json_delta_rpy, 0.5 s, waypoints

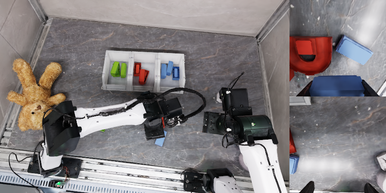R 196 -279 180, 32 0 -95, 0 -100 0, 70. L 182 -67 78, 3 -7 -100, -97 -24 -2, 63. Camera -28 -41 878, 39 3 -92, 11 -99 2

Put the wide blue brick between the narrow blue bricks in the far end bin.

{"right": {"position": {"x": 2.3, "y": -0.4, "z": 1.1}, "rotation": {"roll": 0.0, "pitch": -1.1, "yaw": 0.0}}, "left": {"position": {"x": 216.7, "y": -29.8, "z": 62.2}, "rotation": {"roll": -9.8, "pitch": -23.6, "yaw": 2.9}, "grip": 0.54}}
